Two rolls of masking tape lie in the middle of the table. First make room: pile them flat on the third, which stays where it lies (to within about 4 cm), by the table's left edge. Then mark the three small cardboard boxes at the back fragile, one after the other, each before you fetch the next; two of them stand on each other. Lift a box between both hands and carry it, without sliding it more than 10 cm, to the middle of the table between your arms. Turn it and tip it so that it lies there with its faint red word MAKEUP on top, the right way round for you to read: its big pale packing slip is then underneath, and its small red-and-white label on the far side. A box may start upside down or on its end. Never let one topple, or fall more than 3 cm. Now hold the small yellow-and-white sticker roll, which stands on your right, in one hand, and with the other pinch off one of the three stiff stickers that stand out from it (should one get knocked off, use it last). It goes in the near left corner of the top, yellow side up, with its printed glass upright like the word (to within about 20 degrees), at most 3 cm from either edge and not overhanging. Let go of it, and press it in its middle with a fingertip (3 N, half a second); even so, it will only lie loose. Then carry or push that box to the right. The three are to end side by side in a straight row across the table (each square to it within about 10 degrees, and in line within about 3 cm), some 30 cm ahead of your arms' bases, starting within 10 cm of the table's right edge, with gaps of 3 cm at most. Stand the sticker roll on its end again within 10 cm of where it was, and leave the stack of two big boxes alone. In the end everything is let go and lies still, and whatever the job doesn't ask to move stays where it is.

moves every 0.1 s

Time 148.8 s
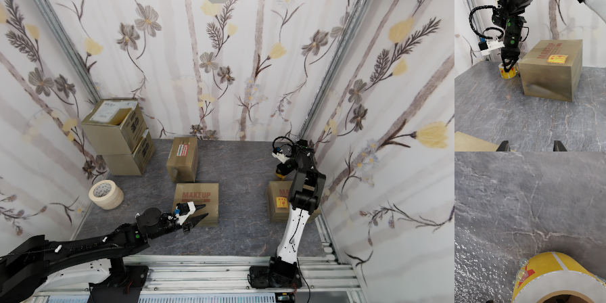C548 R583706403478592532580499560040 L487663323590510543541515410029

R499500503
R499499502
hold
hold
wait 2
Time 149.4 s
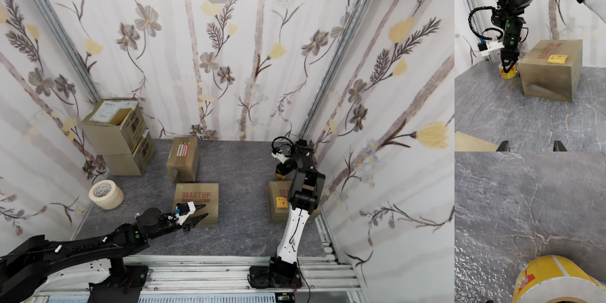C548 R583707403478592532580498560040 L487663323590510543541515410029

R500499500501500500460
R500499500501500500460
R500499500501500500481
R500499500501500500481
R500499500501500500481
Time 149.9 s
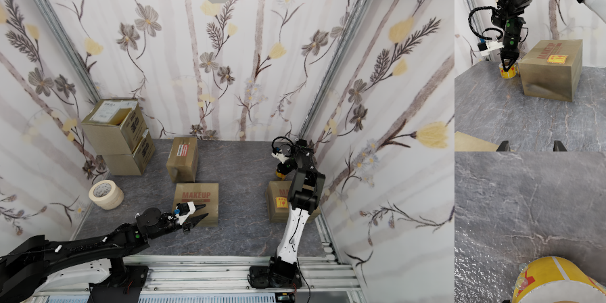C548 R583706403479592532580498560019 L487663323590510543541515410029

R500490500 L501500501
R500481500502500500490 L502500501
R500466500504500500490 L503500502
R500452499505499500490 L504498502
